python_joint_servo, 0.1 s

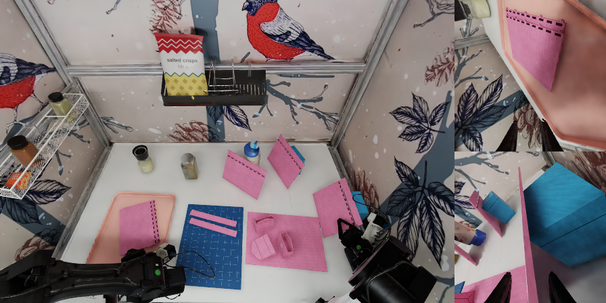R joints -50 92 20 37 -54 11, 299 -449 75, 93 16 -34, -10 -78 -62, 41. L joints -70 76 34 -76 -51 -22, 155 261 106, 62 56 -55, -54 -19 -82, 26. Camera -86 -64 875, 67 4 -74, 4 -100 -2
right.servo_j([-0.871, 1.605, 0.355, 0.641, -0.950, 0.200])
right.gripper.move(0.041)
left.servo_j([-1.217, 1.330, 0.596, -1.327, -0.887, -0.388])
left.gripper.move(0.026)

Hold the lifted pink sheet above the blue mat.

right.servo_j([-0.862, 1.619, 0.344, 0.692, -0.918, 0.225])
right.gripper.move(0.037)
